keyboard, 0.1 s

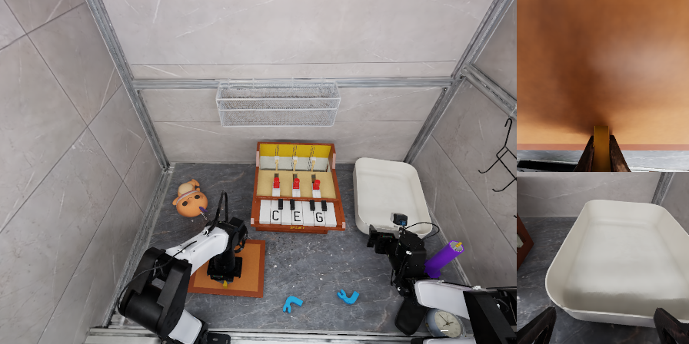R 422 779 439, 15 35 92, 99 -5 -14, 94. L -127 842 295, -7 98 -17, 100 6 -6, 12. Camera 877, -2 73 68, 100 2 0

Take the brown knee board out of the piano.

L> f3 x12
